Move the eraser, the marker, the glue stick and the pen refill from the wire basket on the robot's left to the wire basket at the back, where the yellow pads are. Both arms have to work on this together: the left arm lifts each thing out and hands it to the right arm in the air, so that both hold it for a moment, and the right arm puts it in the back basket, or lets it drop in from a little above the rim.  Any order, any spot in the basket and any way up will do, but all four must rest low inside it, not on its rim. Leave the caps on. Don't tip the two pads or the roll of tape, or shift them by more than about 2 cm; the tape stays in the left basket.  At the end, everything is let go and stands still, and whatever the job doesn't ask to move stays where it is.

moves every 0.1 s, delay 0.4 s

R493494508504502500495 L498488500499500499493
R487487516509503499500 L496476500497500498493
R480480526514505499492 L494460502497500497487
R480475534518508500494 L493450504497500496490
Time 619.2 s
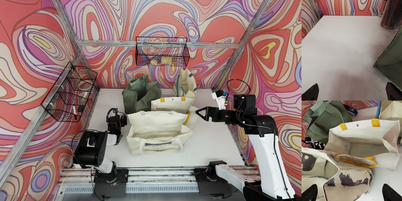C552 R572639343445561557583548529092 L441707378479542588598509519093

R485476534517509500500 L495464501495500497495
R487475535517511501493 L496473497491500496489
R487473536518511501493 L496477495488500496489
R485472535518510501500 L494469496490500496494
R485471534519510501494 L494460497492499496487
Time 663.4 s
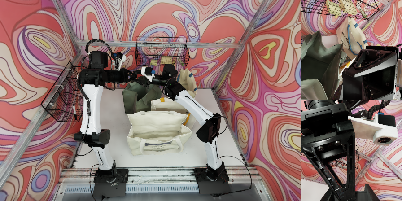C552 R480613383401489513516450585042 L482614383571547553570445454024

L501499499
R501500502 L501499499
R501500502 L501499499
R501500502 L502499499
R501500502 L502499499500501500520
R501500502 L501499499500501500520
L501499500500501500512
R499500494500496500500 L500502507
R497501491500495499500 L499503509
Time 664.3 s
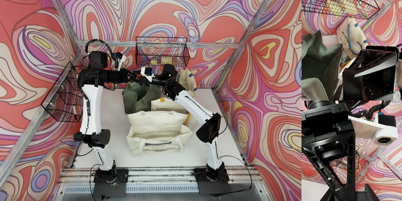C552 R480613384402489514517450585042 L481614382571547553570445455032

R497501491500495499500 L499503509
R497501492500495499500 L496501506
R498501493500496499500 L493496502501497501500
R499500495 L489493498501495501500
R500499497 L486493494499494501500
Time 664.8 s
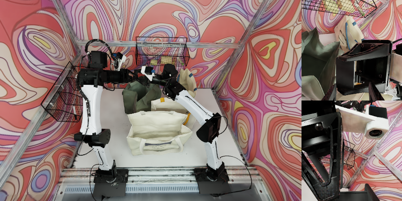C552 R481612386402489518521450584042 L482614381572547551569444455043

R507496506499503501500 L480494491498491501500
R514494514498506503500 L473493489498489502500
R522491523497511505500 L465498486497486504500
R531488532497515507500 L459497480498485506500
R532483530497516507500 L462496478499486507500
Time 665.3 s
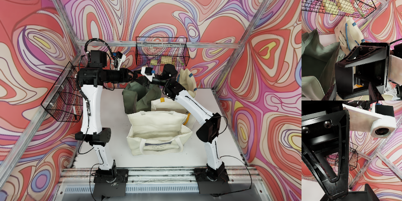C552 R480613384402490514517450585042 L481611380571546553570445454043

R535473528499517509500 L460499477500488509500
R536466525500517510500 L459506479500489511500
R539464526500518511500 L455512480500488513500
R533465518501515510500 L465510484500491511500
R535464519501515510500 L466508483501491512495
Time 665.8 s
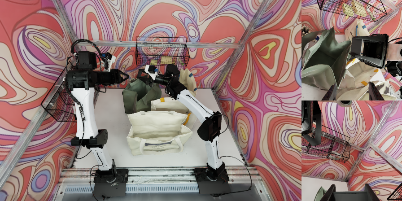C552 R488617396404490527529456585042 L469611375561551560578447466043

R536464520500516510500 L463509484502490513495
R541463524500518511500 L457515482500488514492
R534463517501515510500 L466509485501490511492
R536461519502516511500 L467504487502490512492
R537460520502517511500 L464506488502489513492
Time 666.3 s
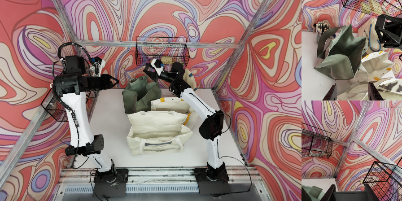C552 R497615407411486543545461580042 L455615370548558565586456476039

R540462526501519511500 L457510486501486514492
R531470520501515509500 L466507488501489511492
R532480525498516509500 L467504488502488512492
R532491530495517508500 L464504488502488513492
R536493535494518509500 L458508485500485514494
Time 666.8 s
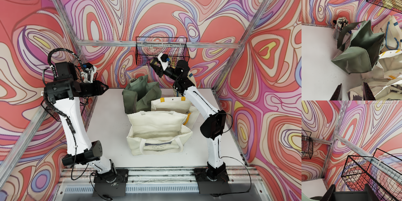C552 R508608417421480559562466571042 L442620364533565569593466488024

R542492536494521509500 L453507484500483515500
R546490534495522510500 L453508483500483515500
R542489528495521509500 L457507484500484514500
R542490525496521510500 L459505485501485514500
R541493523496521509500 L462503487501487514500
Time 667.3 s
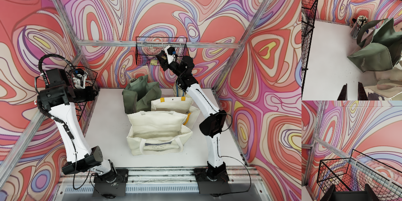C552 R519603427435476572576472559042 L430624359515569571597477501012

R539496521496520509500 L465502488501488513500
R536498519496518508500 L471500490501489511500
R532498515497516507500 L476499492501491509500
R528498511497513506500 L479498492501492508500
R524497509498512506500 L482498492501493507500
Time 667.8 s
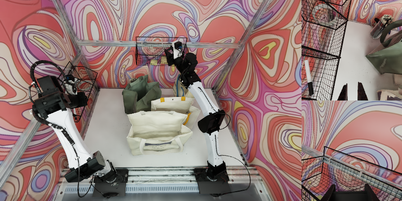C552 R533601437455474586589481541042 L417628354495571571598489517013

R521495507499510505500 L485498493501493506500
R518496506500509505500 L488497494502494505500
R517497506499508504500 L490496494502495505500
R517498505499507504500 L492496494502496504500
R517498506500507504500 L493495495501496504500
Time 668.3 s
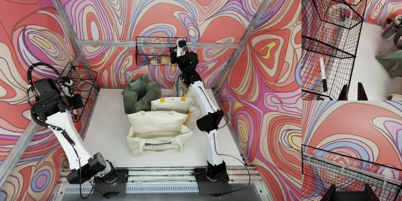C552 R540601441469475592595486529042 L411630353487571569597495523012

R515500505499507504500 L493496495501496503500
R512499503499506504500 L493496495501496503500
R509498502500504503500 L494496496501497503500
R508496500500503503526 L497497497501498502500
R507494499501503503526 L498499498
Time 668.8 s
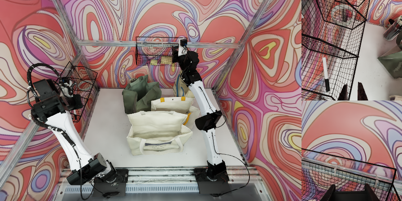C552 R544601443474475593597488523042 L410630353485570570597497524012

R507494499501503503515
R506495499501503502500 L499502501
R505498500
R503499501
hold
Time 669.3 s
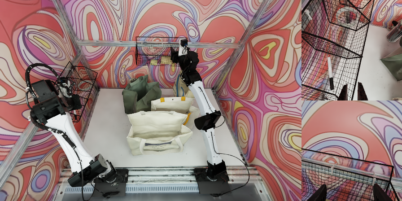C552 R545601444477476594597490521067 L409628351481569570596499527012

hold
hold
hold
R497499497499499500500 L497503504498493497500
R495498495 L492505507497486495500
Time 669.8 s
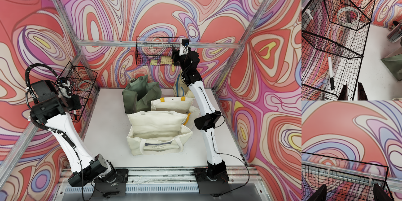C552 R547601444479475595598491519067 L409628351481569570596499527012

R491496488498498502500 L488506508497480494500
R488494482497498503500 L484504507497476494500
R483485467496497504500 L483501505499474495505
R478479457496496505500 L482500504499472496505
R479474449497495507500 L483501502500473496506
R485469443498496508500 L483501500500474497500
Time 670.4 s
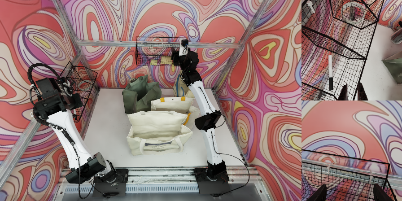C552 R546604444480478595598492519067 L407632354476573563592496539012

R492469446499497508500 L485501498500477498500
R495473446499498508500 L487499498501478499500
R496481447498498507500 L488499498501479499500
R495488447497497507500 L488500497501479500500
R497486459499498506500 L490500497500484500500
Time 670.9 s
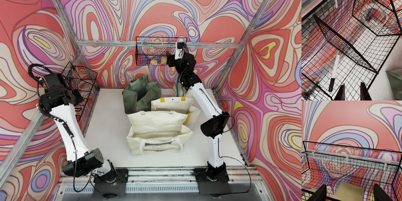C552 R537603429475488596597499525067 L401634356463576553577493563020

R500486459500498506500 L490501496500483501500
R503491456499498506500 L489501496500481501500
R502496454497498505500 L489501496501481501500
R503493449498498506500 L487502495501478502506
R505493448498498506500 L485503494501475503506
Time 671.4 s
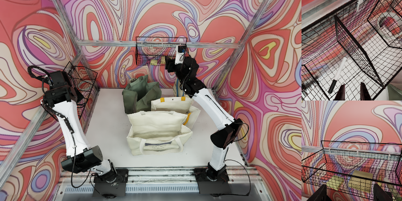C552 R533601414472491596596506528067 L398635357453576545563492578020

R507496459499499505500 L488502494501479503500
R507499463499499505500 L487503493501477504500
R507503465498499504500 L485502490501475505500
R506507465497498503500 L484504489502472507505
R507502466499498504500 L483506488501471508505
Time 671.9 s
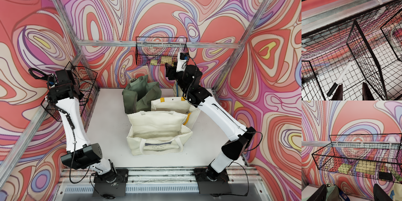C552 R533604397470497595595511530067 L394637358443575535544492590025

R508497475500499504500 L484507487502471510500
R506495483 L484509485501471511500
R504494490 L488515487496480507500
R502495491 L491518490492488503500
R502495491 L494520489490493500500
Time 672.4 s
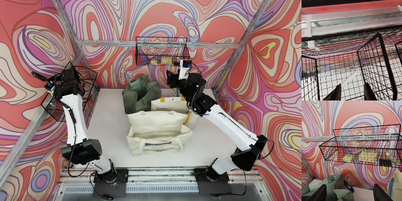C552 R535608388469500595594515531067 L390639357431569520517489598030

R502496491 L494522488488495499500
R502495492 L494521489489497500500
R503494494 L493519490491497501500
R502495497 L491516491494497501500
L490511493496498502500
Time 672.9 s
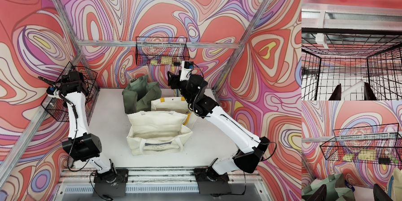C552 R535608386469500595594516531067 L388645356427568507503493600030

L491508493498498503500
L493507493498498503500
L495504492499499503500
L496501493499499503500
L496501493499499503500
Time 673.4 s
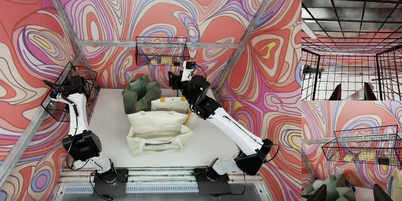C552 R536607385469499595594517531067 L386654355428569502502499600030

L497501492498499502500
L498504490497498502500
L499504490497499501500
L500503490496499500500
L500503490496499500500
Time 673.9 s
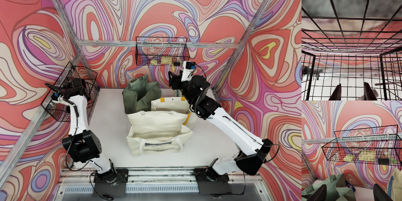C552 R536606385469498595593517531067 L385657355427568503501497600030

L500503490495499499500
L500503490495499499500
L500503490495499499500
L501503490495499499500
L501502492496499499500
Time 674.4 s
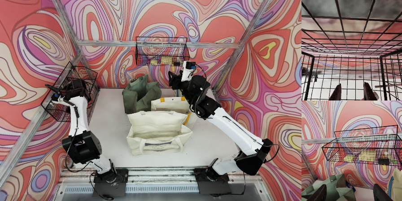C552 R536606385469498595593517531067 L384657355426567503501496600030

L501502494497500500500
L501501496
L501501497
hold
hold
hold
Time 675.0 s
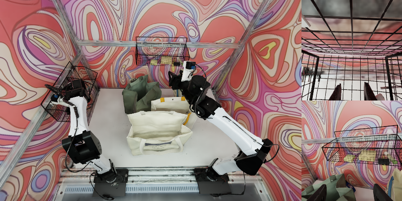C552 R536606385469498595593517531067 L384658353426567501500499600030

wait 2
L507506501500500494500
L512511501500500488500
L516511502501500483500
L518510504502501480500
L517508504501501479500
L517507503500500480500
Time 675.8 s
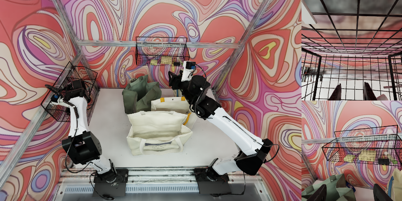C552 R536606385469498595593517531067 L385658352427569500500500600030

L512505502500500486500
L506503502500499492500
L503503502500499496500
L502502503500499497500
L499497502
